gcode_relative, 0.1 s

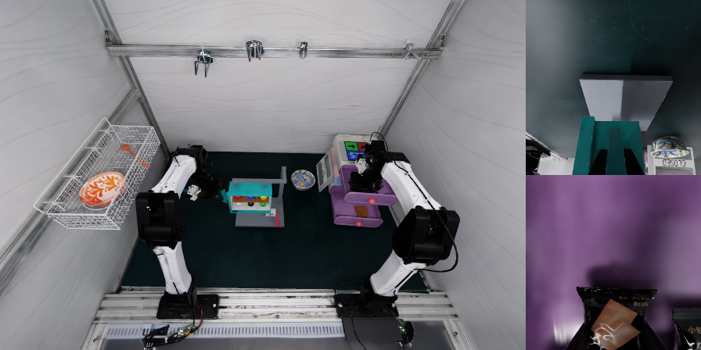R 386 -331 175, 28 -3 -96, -10 -100 0, 37. L 363 224 144, -2 -42 -91, 100 -1 -2, 10. Camera -125 64 865, 64 -2 -76, -1 -100 1

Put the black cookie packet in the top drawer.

T1 G91 G1 X0.0 Y0.0 Z0.5 A0.0 B0.0 C0.0 S35.9
T2 G91 G1 X0.0 Y0.0 Z0.0 A0.0 B0.0 C0.0 S0.0
